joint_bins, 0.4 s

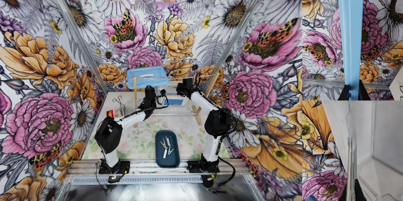R joints 11 117 102 -20 1 106, 578 -192 218, 82 14 -56, -57 16 -80, 8. L joints -39 105 76 35 -46 93, 481 72 322, 99 13 6, 6 -1 -100, 15. Camera -67 58 795, 65 -1 -76, -1 -100 0

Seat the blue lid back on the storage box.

128 144 153 112 129 129 0 128 127 127 128 128 128 0
